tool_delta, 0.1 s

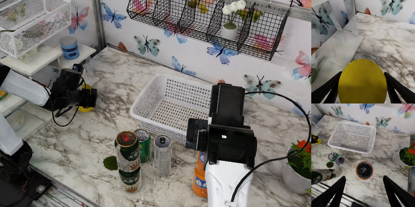R 143 536 457, 12 72 68, 98 0 -18, 87. L -276 758 856, 14 59 80, 99 0 -17, 93. Camera 823, 0 69 73, 100 0 0

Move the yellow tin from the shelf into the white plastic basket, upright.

R500500500500500500501 L500500500500500500495
